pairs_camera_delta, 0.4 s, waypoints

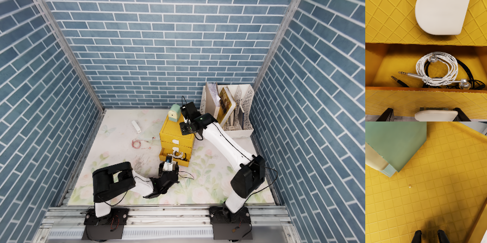R 25 35 816, -19 11 98, 95 -23 21, 16. L -67 250 895, 18 -44 88, 98 17 -12, 58. Camera 891, 2 -64 -77

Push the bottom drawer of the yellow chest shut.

R: position x=+2 y=+13 z=+10 rotation rx=-0.9 ry=+0.0 rz=-0.1 grip=-1 | L: position x=+22 y=-30 z=+26 rotation rx=+0.3 ry=+1.3 rz=+1.2 grip=+1
